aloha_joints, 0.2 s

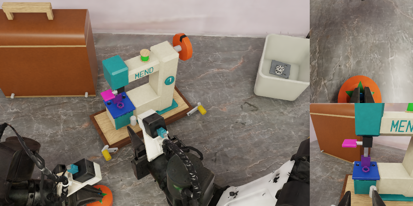R joints 56 103 28 69 25 2, 298 11 141, 85 51 -9, 52 -86 1, 26. L joints -25 69 15 7 40 34, 185 96 61, 19 -81 -56, -97 -24 2, 5. Camera -29 0 681, 59 -4 -81, -2 -100 4
[-0.429, 1.204, 0.262, 0.124, 0.698, 0.596, 0.05, 0.973, 1.795, 0.493, 1.199, 0.429, 0.030, 0.28]

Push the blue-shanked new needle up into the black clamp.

[-0.432, 1.135, 0.305, -0.015, 0.693, 0.596, 0.00, 0.973, 1.795, 0.493, 1.199, 0.429, 0.030, 0.29]
